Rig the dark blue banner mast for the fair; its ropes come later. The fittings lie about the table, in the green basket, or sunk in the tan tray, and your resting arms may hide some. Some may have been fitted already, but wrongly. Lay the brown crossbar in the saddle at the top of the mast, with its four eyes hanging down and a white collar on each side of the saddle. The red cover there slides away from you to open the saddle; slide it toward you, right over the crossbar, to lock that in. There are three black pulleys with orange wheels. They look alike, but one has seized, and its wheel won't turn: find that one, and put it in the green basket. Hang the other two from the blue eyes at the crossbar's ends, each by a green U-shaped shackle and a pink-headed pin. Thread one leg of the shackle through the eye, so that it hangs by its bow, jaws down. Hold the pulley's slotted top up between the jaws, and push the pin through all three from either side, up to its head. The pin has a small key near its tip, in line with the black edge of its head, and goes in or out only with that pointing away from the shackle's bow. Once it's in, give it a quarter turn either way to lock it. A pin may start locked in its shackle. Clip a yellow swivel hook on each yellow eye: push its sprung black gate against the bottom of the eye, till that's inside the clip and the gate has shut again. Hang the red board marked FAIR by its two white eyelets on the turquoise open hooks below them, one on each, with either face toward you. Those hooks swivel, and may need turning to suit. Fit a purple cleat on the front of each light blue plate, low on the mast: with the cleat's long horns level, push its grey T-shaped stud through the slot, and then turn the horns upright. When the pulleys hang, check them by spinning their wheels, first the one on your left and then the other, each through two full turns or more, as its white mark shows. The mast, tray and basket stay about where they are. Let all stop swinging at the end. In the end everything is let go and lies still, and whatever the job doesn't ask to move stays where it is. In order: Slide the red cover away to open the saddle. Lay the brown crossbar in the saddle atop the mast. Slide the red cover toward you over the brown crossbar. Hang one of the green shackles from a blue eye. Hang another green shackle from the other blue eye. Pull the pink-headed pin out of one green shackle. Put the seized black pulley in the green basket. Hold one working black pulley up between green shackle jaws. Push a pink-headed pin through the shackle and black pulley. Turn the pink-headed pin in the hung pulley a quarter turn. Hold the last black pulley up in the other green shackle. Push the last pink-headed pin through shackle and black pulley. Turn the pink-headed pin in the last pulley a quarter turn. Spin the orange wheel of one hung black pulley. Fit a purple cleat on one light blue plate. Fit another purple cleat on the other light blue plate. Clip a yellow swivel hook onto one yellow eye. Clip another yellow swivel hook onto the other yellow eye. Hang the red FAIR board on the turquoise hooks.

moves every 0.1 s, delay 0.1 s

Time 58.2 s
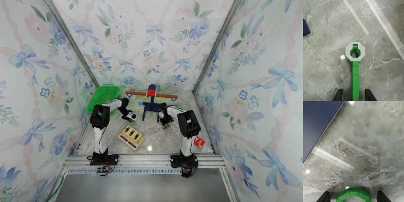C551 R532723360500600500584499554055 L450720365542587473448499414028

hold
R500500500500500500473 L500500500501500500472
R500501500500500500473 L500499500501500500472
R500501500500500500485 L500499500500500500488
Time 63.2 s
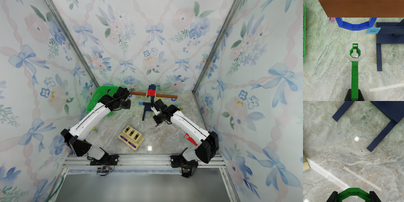C551 R510677347479593531582500557037 L449657370506581558599501489006

R501502499 L502496505
L501497503
L500499501
L500499501
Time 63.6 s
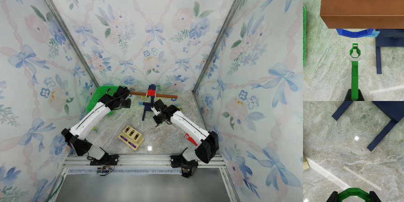C551 R510678347479593531582500557037 L449656371506580560599501488006

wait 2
L500501503
L500500506
L500500507
L500500508
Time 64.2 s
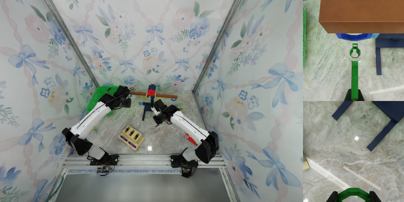C551 R510678347479593531582500557037 L450656373506580560599501489006

L500500508
L501500507
L502500508
L503500507
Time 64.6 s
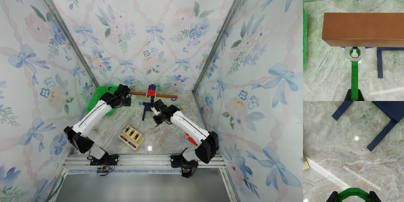C551 R510678347479593531582500557037 L449656376505580560599502489006

L502499507
L502500507
L502500508
L502501507
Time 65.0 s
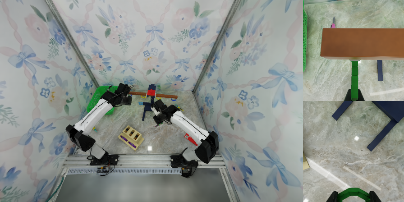C551 R510678347479593531582500557037 L450656379505580560599502489006

L502502507
L502503507
L503502507
L503502507
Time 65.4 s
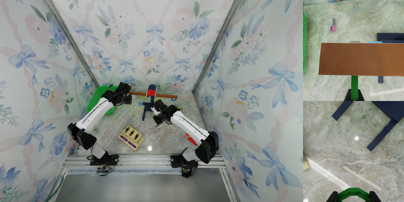C551 R510678347479593531582500557037 L450656381505580560599502489006

L503503507
L502503506
L502504507
L503504508
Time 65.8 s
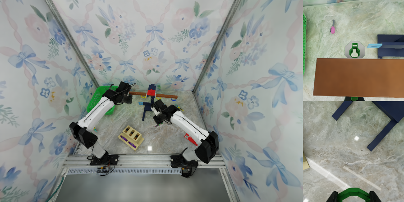C551 R510678347479593531582500557037 L450657383505580560599502489006

L503503507
L503502505
L502501502
L502499501
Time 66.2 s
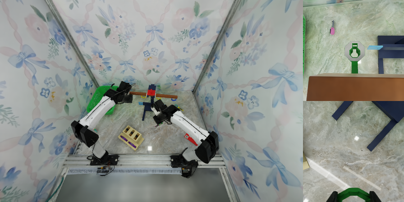C551 R510678347479593531582500557037 L450658384505580560599502489006

hold
L502500500500500499523
L501501500500500499523
L501501500500500499518
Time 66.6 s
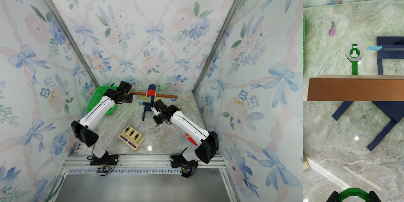C551 R510678347479593531582500557037 L451658385506580560599501489027

hold
L500502499
L499502499
L499502499
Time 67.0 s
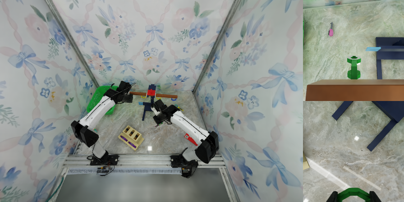C551 R510678347479593531582500557037 L451658385506579560599501488027

L499502499
L500502493
L502503487499501501500
L501499480
